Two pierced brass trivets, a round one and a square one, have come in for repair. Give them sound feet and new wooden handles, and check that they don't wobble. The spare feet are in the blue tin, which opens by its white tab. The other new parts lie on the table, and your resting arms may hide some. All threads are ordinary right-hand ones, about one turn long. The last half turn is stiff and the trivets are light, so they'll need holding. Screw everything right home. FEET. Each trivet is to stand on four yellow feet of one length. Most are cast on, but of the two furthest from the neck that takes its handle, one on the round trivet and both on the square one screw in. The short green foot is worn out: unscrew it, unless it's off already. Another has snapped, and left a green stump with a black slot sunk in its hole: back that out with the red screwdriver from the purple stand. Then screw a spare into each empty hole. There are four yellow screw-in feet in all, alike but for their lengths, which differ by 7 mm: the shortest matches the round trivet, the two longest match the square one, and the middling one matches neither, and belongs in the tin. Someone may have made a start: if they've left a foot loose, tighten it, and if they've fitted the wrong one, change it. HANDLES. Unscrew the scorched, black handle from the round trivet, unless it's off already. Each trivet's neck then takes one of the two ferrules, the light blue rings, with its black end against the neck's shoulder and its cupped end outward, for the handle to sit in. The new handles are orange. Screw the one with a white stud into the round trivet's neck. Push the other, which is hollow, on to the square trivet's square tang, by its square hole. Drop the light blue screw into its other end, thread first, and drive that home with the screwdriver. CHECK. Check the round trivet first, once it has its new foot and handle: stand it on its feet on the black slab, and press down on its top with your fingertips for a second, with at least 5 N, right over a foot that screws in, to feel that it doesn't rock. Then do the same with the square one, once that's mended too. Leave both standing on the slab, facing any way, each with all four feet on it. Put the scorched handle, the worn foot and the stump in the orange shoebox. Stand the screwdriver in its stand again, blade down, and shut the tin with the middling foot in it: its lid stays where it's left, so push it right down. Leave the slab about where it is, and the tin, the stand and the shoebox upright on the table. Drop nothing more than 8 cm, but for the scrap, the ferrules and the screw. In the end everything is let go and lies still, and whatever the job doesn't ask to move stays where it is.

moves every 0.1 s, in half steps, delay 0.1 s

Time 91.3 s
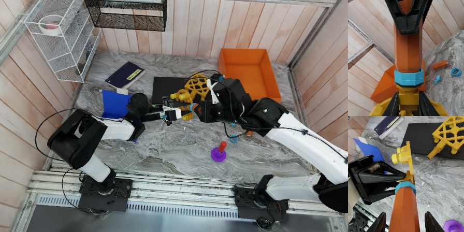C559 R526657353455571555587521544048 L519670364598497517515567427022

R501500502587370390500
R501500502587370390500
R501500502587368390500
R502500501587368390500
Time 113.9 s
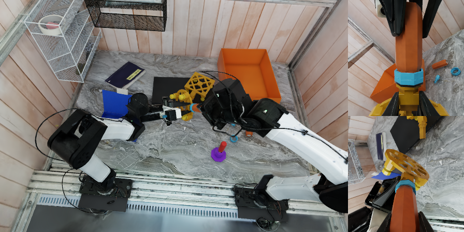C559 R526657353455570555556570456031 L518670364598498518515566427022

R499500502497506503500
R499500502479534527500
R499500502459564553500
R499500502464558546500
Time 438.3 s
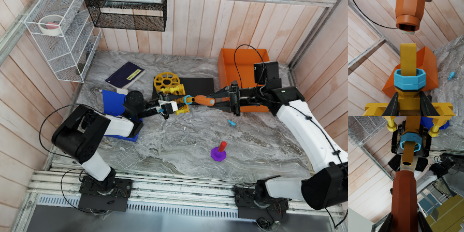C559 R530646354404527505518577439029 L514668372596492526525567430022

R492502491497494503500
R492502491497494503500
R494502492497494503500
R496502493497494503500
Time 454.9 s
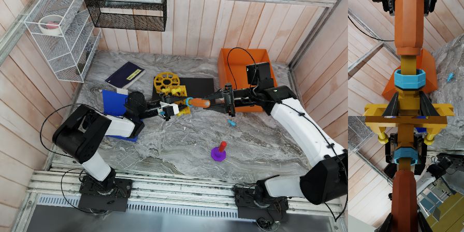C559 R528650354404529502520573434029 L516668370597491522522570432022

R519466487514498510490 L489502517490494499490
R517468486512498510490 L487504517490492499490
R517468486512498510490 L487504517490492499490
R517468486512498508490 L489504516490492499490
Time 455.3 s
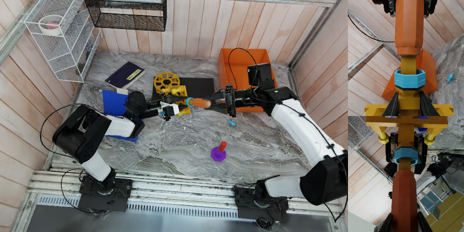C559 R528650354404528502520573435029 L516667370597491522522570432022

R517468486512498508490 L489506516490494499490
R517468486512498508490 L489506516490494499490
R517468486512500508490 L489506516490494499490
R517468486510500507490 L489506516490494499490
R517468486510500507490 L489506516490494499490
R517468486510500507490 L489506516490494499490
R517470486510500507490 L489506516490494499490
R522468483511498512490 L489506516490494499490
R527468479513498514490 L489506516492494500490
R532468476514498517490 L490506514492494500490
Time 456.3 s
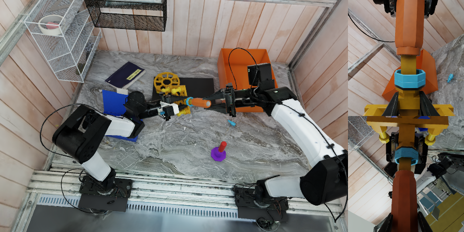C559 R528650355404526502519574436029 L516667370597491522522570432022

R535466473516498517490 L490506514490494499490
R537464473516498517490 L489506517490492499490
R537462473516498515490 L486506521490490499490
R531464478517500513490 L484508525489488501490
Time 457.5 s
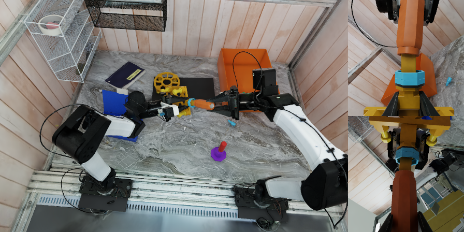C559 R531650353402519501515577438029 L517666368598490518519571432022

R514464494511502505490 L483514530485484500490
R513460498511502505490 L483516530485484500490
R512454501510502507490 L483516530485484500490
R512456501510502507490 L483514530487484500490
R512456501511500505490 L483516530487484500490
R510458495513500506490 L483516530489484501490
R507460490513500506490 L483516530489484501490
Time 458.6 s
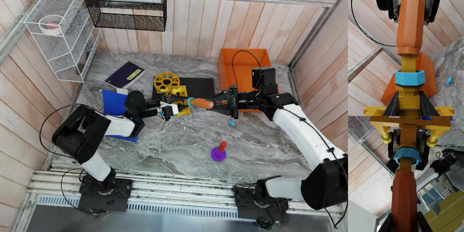C559 R530650354402520502514577437029 L516666368598490519520570431022

R510460488512498508490 L488516526489486501490
R511460491512498508490 L489516524489486501490
R511462491512498508490 L489516524489486501490
R509466490512498508490 L489516524489486501490
R509468490512498508490 L489516524489486501490
R509472490512498508490 L489516524489486501490
R507470490510500503490 L489516524489486501490
R507470492507502498490 L489516524489486501490
R505470491504504493490 L489516524489486503490
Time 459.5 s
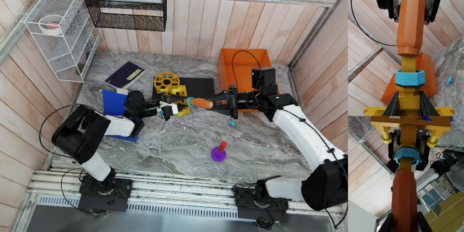C559 R530650354402521503515576437029 L516666368598490519520570431022

R503470490503506490490 L491516522489486501490
R505472489499506489490 L492516521491488502490
R505472489497506489490 L492518519491488503490
R506474487495506488490 L493518517491490503490
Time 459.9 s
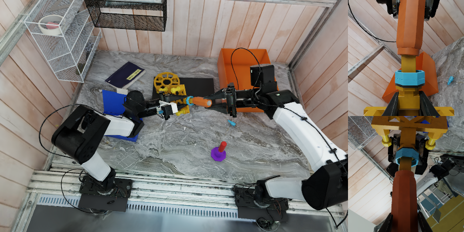C559 R528649355404528506518575436029 L516666370597490521522569431022

R506476485493506488490 L494520513493492504490
R509478484494504492490 L497520512493492504490
R509478482495502496490 L497520510494494505490
R510478480 L497520510494494505490
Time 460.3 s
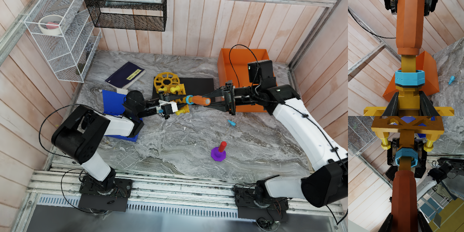C559 R528648356406534508521573435029 L515665370597489522523569431022

R512480481 L497520510494494505490
R512480481 L497520510494494505490
R512480481 L497520510494494505490
R512480481 L497520510494494505490
R512480481 L497520510494494505490
R512480481 L497520510494494505490
R512480481 L497520510493494504490
R512480481 L497520510494494505490
R512480481 L497520510494494505490
R512480481 L497520510493494504490
R512480487498500501508 L497520510493494504490
R510482493 L497520510494494505490
R508486494 L497520510494494505490
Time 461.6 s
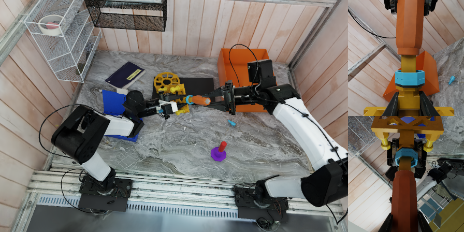C559 R528648356406534508521573435029 L515665371597489523524568431022

R506488493 L498520508494494505490
R504490493 L501516504497496503490
R502490494 L501512502
R500492494498498506500 L502508501
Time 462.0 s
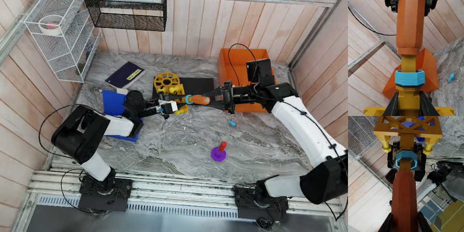C559 R528650358407536509522572434029 L514667372596491525524567430022

R497492495498498506500 L502506499
R497496495496498505500 L505504497
R495498494496496507500 L506502495
R497496491496496507500 L507500492
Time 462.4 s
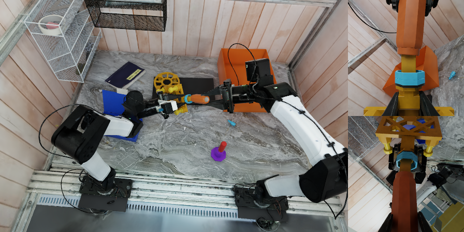C559 R527650359407536510521573435029 L514668373596492528526566430022

R497494489494496507500 L507498490
R498492487494496507500 L509496490502506501490
R498490485494496507500 L509496490502506499490
R498490485496496507500 L509496490502506499490
R498490485496496507500 L507494492
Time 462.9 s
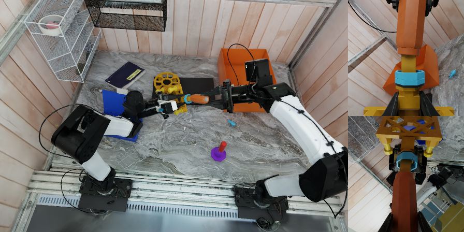C559 R527651360407536511521572434029 L514669373596493528526566430022

R498488485496496505500 L504494493
R498486485496494505500 L504490493
R498486485498494506500 L504490493
R498486485498494506500 L504490493
R498486487498496506500 L504490493
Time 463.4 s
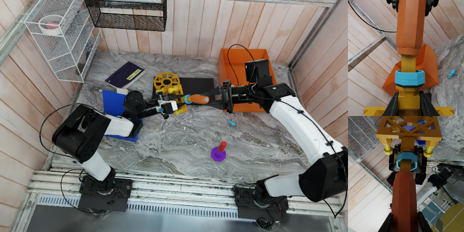C559 R527651360407536510521572433029 L514669373596493528525566429022

R498488487499496504500 L504492495
R497490491 L501494498
R497494495
R497496497
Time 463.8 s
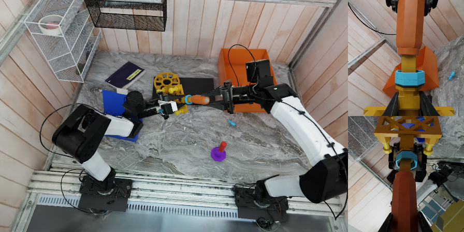C559 R527650358407535509520571433029 L514668372596491526525567430022

R497496497
R498496499
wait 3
R502492499
R506488495
R509484492
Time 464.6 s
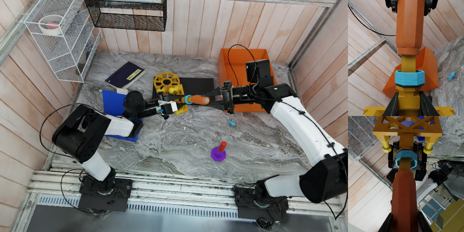C559 R527650358407535508520571433029 L514667372596491525525567430022

R513480491 L499504502
R515478490 L499506502
R518474489 L499506502
R520472489 L496506505
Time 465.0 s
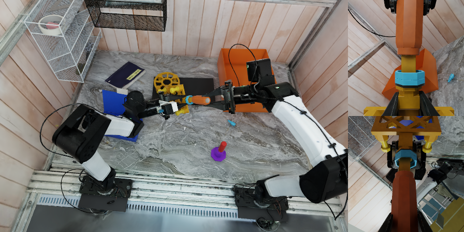C559 R528649357407536508521569431029 L515667371597491524524567430022

R520466487508500502500 L494508507
R517468491508500502500 L494508507
R514472494510500503500 L494508507
R513476498510500503500 L494508507
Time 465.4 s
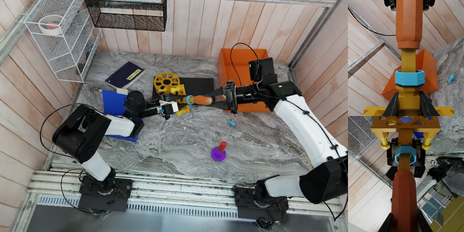C559 R529648356407536507521569431029 L516667371597490524524567430022

R511480499510500503500 L494508507
R508484502510500503500 L494508505
R506488516515504500500 L503508490
R503492524518506501500 L511510476499512504490
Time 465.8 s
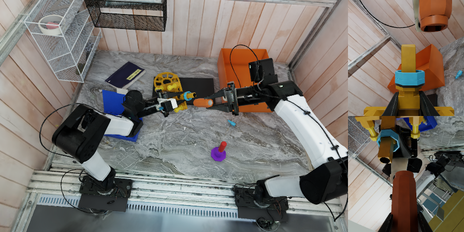C559 R529647353406535503522566428029 L513667375594490532530567432022

R500496529519506499500 L512508474499514504490
R497500530519506499500 L509508476499512504490
R497504532517506499500 L508504479501510502490
R496508536517508499500 L505502485502508501490
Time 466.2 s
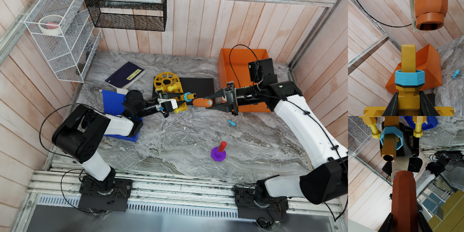C559 R529647353406534502522567429029 L514667373596492528527566430022

R497510539515508498500 L503504490
R494514540515508498500 L499502496
R495514544515508498500 L498502499
R496514543515508498500
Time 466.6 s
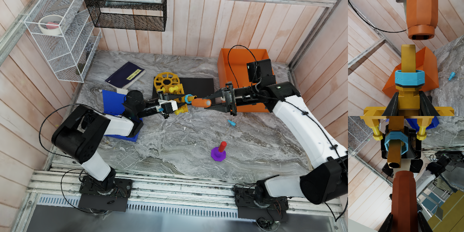C559 R527648353406533502522567430029 L514668372596492526525566429022

R500512542513510498500
R501508538515510498500
R502506536516510496500
R502506534516508496500
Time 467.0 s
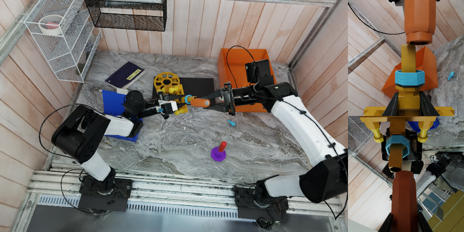C559 R527649354406533502522567429029 L514668372596492526525566429022

R502504534516508496500
R502506534516508496500
R504506530513508498500
R503506526511508497500
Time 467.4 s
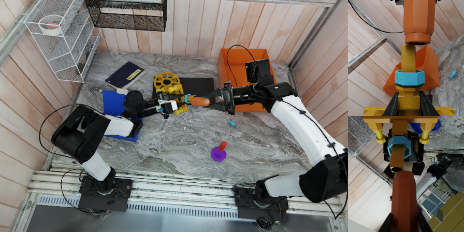C559 R527649356406533504521570431029 L514668373596492528526566430022

R503504518507506498500 L504500495
R502504513505504497500 L506500493
R503504509 L507500492
R500504506 L505498491
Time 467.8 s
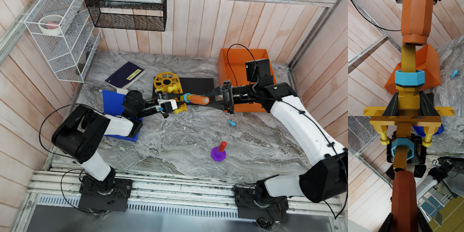C559 R527649357406533506521571433029 L513668374595492529527566430022

R501502504 L505496489
L505494489
L505494491
L505494491
L505494491
L505494491
L505494491
L505494491
L505494491
L504494493
R507494498 L504494493
R512488493 L504494493
R517480491 L504494493
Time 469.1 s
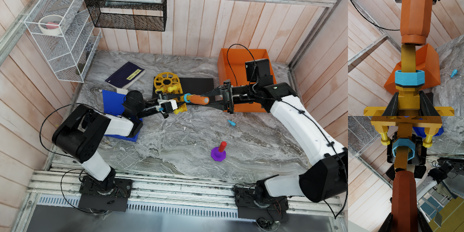C559 R527649357406533506521572434029 L513669374595492529527566430022

R521474485 L504494495
R524470482 L501496498
R522466475 L499496504
R524468474503498505500 L495500509
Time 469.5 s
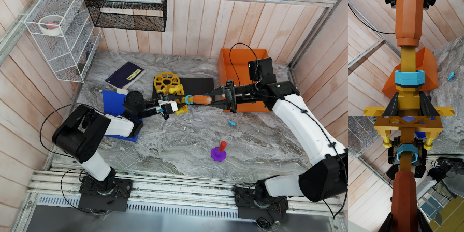C559 R529648357406534506522570432029 L515667371597491524524567430022

R523468471507496510500 L493504517498492501490
R524470467510494515500 L491508518495490503490
R524472461511494520500 L491512518494490505490
R517472463509494517500 L490514520493488504490
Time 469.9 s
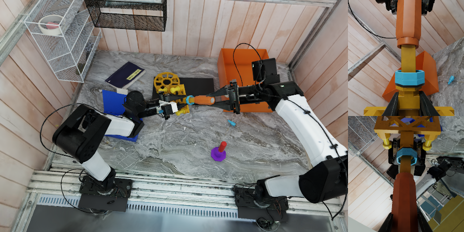C559 R533648356406532508519573435029 L516666370597490521522569431022

R510470459507490519500 L489514522493488504490
R503466453506484521500 L490512520493488502490
R503466449506482523500 L492512519493488502490
R504464443505482524500 L492510519493488502490
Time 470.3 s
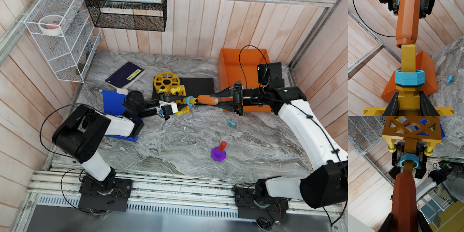C559 R535649357405529511517577438029 L516667370597490522522568430022

R504460438505480526500 L494508515495490503490
R504460438503480526500 L493506508498494501490
R499460446501480523500 L497506503
R496462449501482519500 L498504499
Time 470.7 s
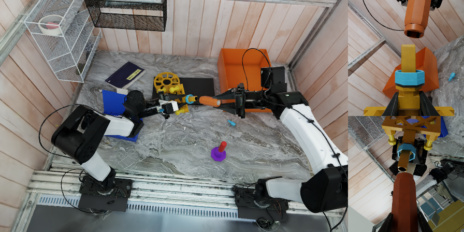C559 R536649355403524510514580441029 L515667372596492526525567430022

R496464451499482516500 L501504498
R495466453497484516500
R495466453495484515500
R496472457494486513500
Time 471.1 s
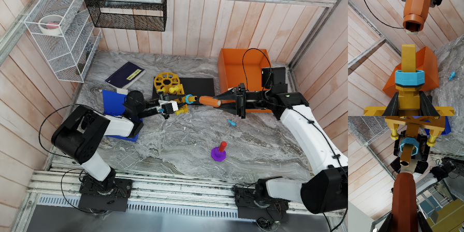C559 R536646353403521508513582444029 L515668372596492527525567430022

R498480466493488510500
R498490479491492508500
R498494487493494504500
R498498493
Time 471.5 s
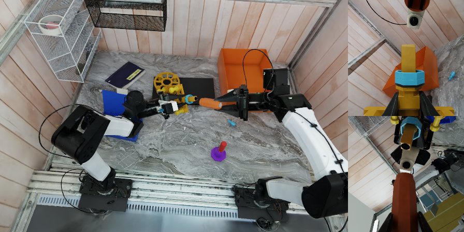C559 R536644349402517503512581442029 L515667372596492527525567430022

hold
hold
L501504498
R501498504
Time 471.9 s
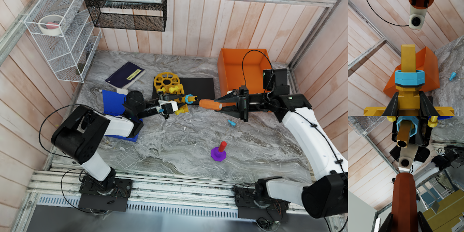C559 R536644348401517502512580441029 L515667372596491526525567430022

R501498504
R501498504
R499498504
R499498504
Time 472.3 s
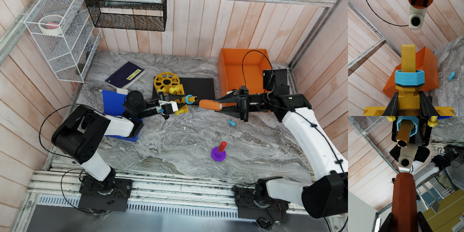C559 R536644348401517502512579441029 L515668372596492526525567430022

R499498504
R499502510502500501490
R499506516
R498512520499498502490
R496512522
R496508520501494504490
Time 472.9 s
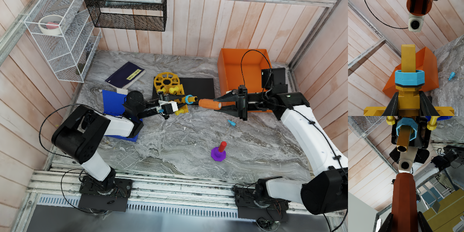C559 R535646351402517502513578439029 L515668372596492526525567430022

R497504518503494505490
R497504518503494505490
R498508514499494504490
R498508514499494504490
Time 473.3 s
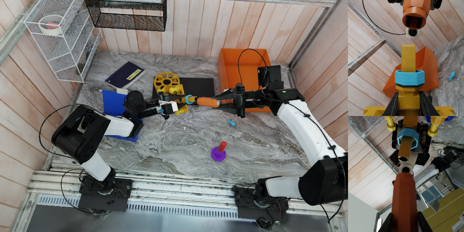C559 R535647354401516499513578439029 L515668372596492526525567430022

R498508514496494505490
R499510512496494505490
R499510512496494505490
R500510515496494505490
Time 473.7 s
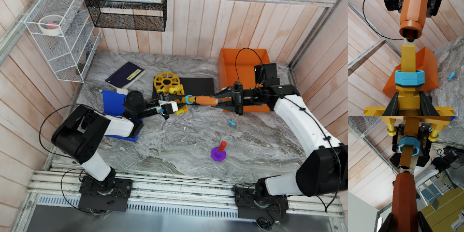C559 R534649357401515497514578439029 L515668372596492526525567430022

R500510515494494505490
R497508510494496505490
R497508503495498503490
R496508499
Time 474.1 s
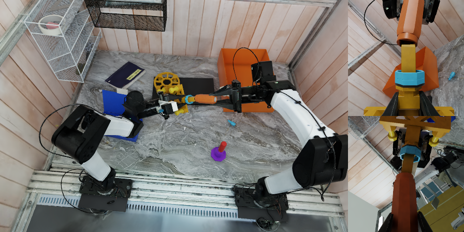C559 R534650359401514495514577438029 L514668372596492526525567430022

R494510500
R496510501
R498512499
R499512498
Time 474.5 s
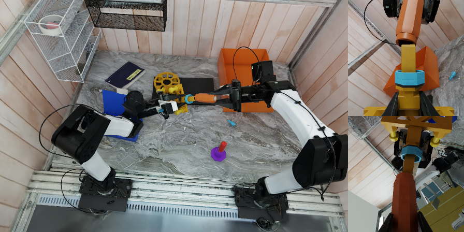C559 R534650360401514496513578439029 L514668372596492527526567430022

R497512497
R496508501
R495504503
R492498506
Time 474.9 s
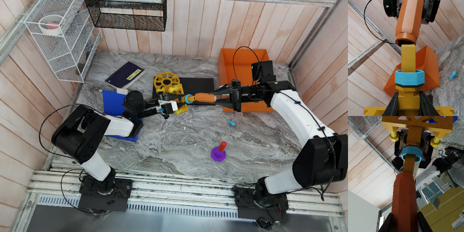C559 R534650360401514496513577438029 L514668372596492527526567430022

R491494508
R491494508
R491494508
R489496501
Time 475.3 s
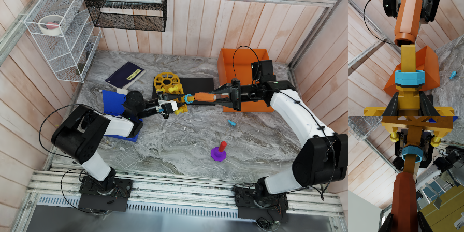C559 R533650361401513496513576437029 L514668373596492527526567430022

R489498495
R486500490
R486504485
R487502488
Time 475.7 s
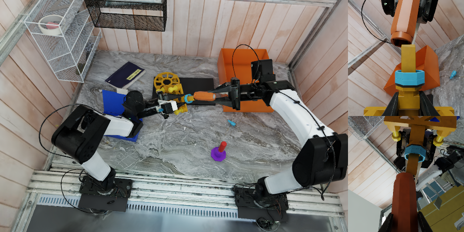C559 R532649361401513496512577437029 L514668373596492527526567430022

R490502493
R492500498
R494500500
R494502500
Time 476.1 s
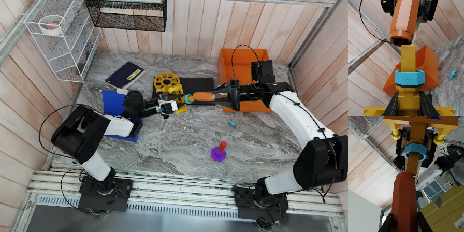C559 R532649361401512496512577437029 L514668373596492527525567430022

R492506500
R492508500
R490512499
R490510499500500494490
R488510499495502488490
R486510498492504483490
R486510498492504479490
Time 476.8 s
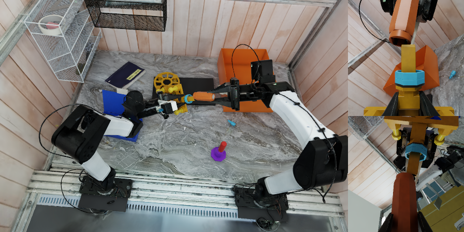C559 R532649361401515497513576436029 L514668373596492527526567430022

R486512498492504479490
R486514498490504478490
R486516498490504478490
R486516498488504476490
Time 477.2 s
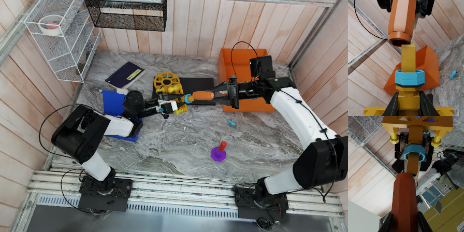C559 R531648361403523499518573434029 L514668373596492528526567430022

R488518497491502481490
R490520497492500485490
R493520496495500490490
R492520498494500492490
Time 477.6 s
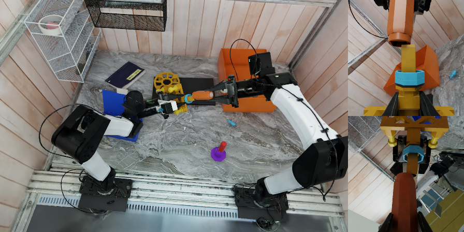C559 R530647361404528500521571433029 L514668373596492528526567430022

R492520498493500494490
R492520498493500494490
R492518498493500494490
R493516496495498496490 L501494498
